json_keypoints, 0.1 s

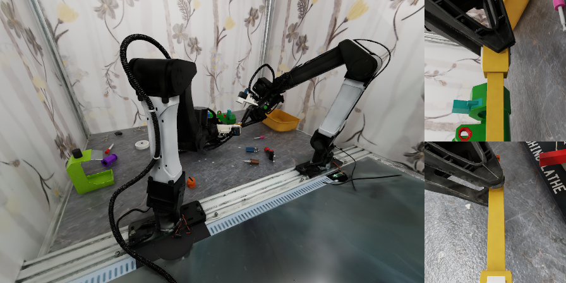R 251 -94 133, 7 79 -61, 93 -27 -25, 16. L 268 -8 129, 47 -87 -15, -26 3 -96, 21. Camera -328 326 430, 80 -37 -48, -42 -91 0
{"right": {"points": [243.2, -189.5, 205.9, 234.6, -89.4, 137.8, 267.8, -99.2, 128.7]}, "left": {"points": [212.5, 97.0, 147.0, 263.1, -7.1, 109.4, 273.9, -8.2, 148.8]}}

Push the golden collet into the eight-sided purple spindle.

{"right": {"points": [242.1, -186.0, 207.2, 241.3, -86.2, 139.8, 259.6, -91.8, 134.2]}, "left": {"points": [208.0, 108.9, 147.5, 257.8, 4.6, 109.3, 268.2, 3.1, 148.2]}}
